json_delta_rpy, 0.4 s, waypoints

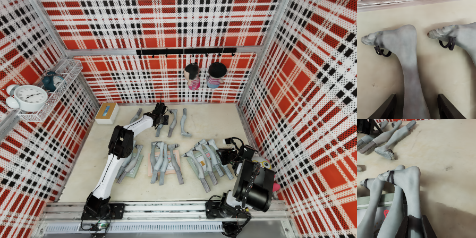R 300 -318 54, 74 45 -50, 41 -89 -20, 19. L 585 41 15, 62 -9 -78, -15 -99 0, 53. Camera -128 -83 876, 64 1 -77, -1 -100 -2

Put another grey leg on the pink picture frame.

{"right": {"position": {"x": 0.0, "y": 0.1, "z": 0.0}, "grip": 0.35}, "left": {"position": {"x": -0.2, "y": 0.5, "z": -0.8}, "rotation": {"roll": 0.1, "pitch": 0.0, "yaw": 0.1}, "grip": 0.14}}
